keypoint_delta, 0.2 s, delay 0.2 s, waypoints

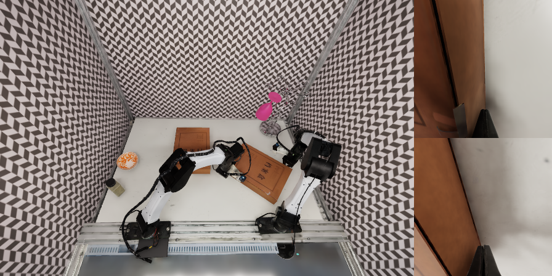R 467 853 492, -12 99 -11, 73 16 66, 0. L 126 853 454, 16 97 17, -60 24 -76, 0. Camera 889, 1 78 63, 100 -2 0

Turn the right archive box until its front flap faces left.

R496497458474492493477496487 L506492530511497507511495506
